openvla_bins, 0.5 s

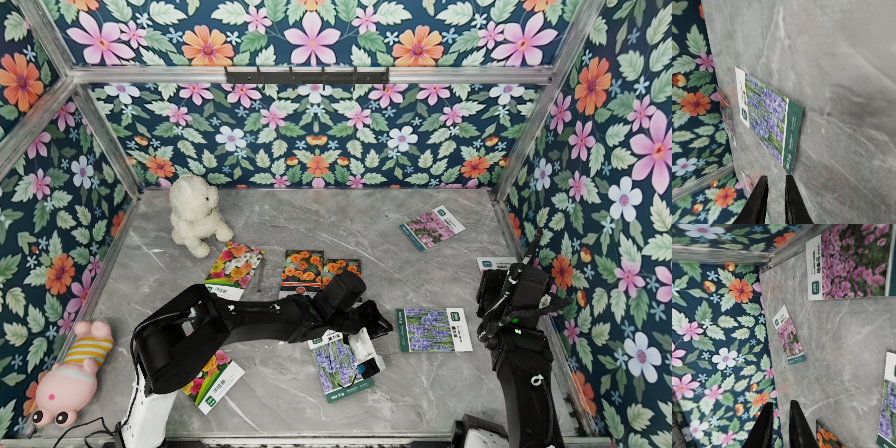R 328 114 820, 16 -32 94, -10 94 34, 14. L 113 238 871, 78 32 54, -62 53 58, 15. Camera 885, 0 -63 -77

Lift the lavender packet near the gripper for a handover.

128 130 123 128 131 132 40 130 129 128 127 133 135 40
